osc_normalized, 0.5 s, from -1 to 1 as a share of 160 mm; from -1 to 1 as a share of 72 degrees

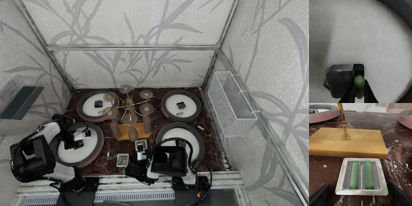R 190 -23 16, 92 14 -36, 16 -99 2, 95. L 215 374 45, 3 -10 -99, -92 -38 1, 14. Camera -139 -90 904, 63 -2 -78, -1 -100 1

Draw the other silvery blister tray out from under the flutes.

[0.002, -0.008, -0.010, -0.008, 0.003, 0.001, -0.73, -0.005, 0.003, 0.005, -0.009, 0.002, 0.004, 0.49]
